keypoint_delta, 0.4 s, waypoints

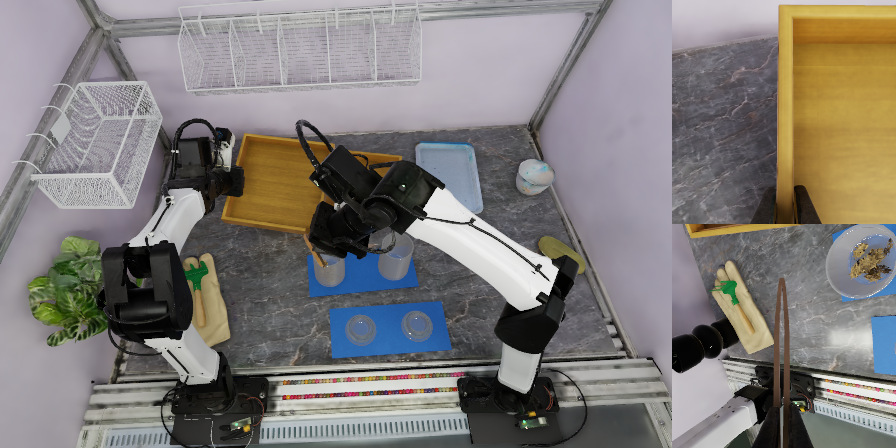R -45 612 337, -51 85 10, 84 52 -17, 8. L -267 733 609, 13 67 73, 98 0 -18, 8. Camera 888, -2 85 53, 100 2 0

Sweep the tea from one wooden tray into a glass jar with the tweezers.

R502507504509505505493496500 L475525533475519488491518482
